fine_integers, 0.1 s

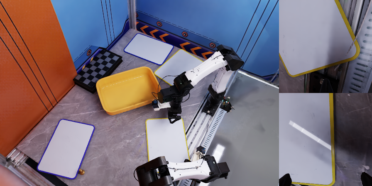R 162 -59 59, 2 18 -98, 52 -84 -14, 92. L -29 170 67, 44 -18 -88, -90 -15 -42, 0. Camera -39 547 1175, 31 -47 -83, -84 -54 -1
16166,-5893,5859,-28627,-8088,-999,9200,-2898,16962,6740,-21541,19359,-6812,0

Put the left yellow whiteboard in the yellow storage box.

14951,-5357,5930,-28435,-8719,189,9200,-3442,17289,5869,-21034,19921,-6154,0
